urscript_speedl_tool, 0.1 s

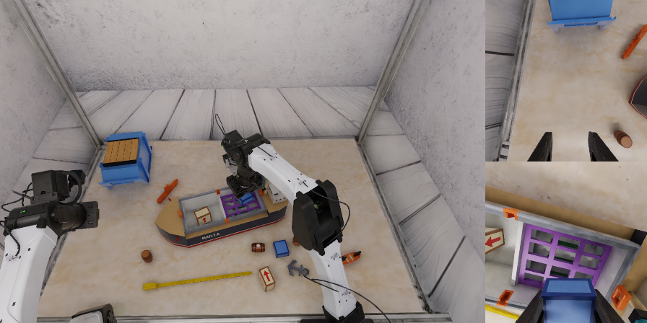R -2 745 522, -8 99 12, 85 1 53, 45. L -429 665 392, -14 84 53, 99 8 14, 33. Camera 865, 0 75 66, 100 1 0

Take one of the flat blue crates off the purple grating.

speedl(in_tool([-0.123, -0.045, -0.172, -0.01, -0.08, 0.10]), a=5) # right
rq_move(157) # right
speedl(in_tool([0.000, 0.000, 0.000, 0.00, 0.00, 0.00]), a=5) # left
rq_move(162) # left
